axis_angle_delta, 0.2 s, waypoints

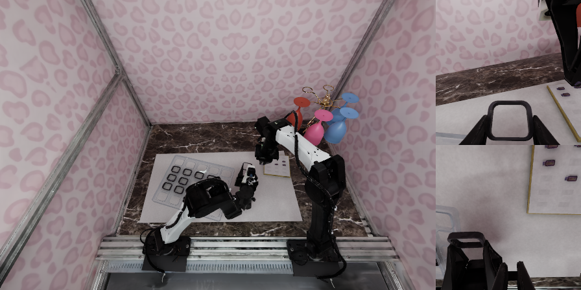R 349 -121 136, -2 9 -100, -13 -99 -9, 12. L 340 -52 88, 99 -12 -4, -12 -98 -14, 47. Camera -117 36 887, 60 6 -79, 4 -100 -5

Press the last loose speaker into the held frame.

right position: 0.7 3.8 0.7; rotation: -0.51 0.75 -0.42 1.1; gripper: 0.0
left position: 0.1 -0.4 0.6; rotation: -0.67 -0.51 -0.54 2.8; gripper: 0.4
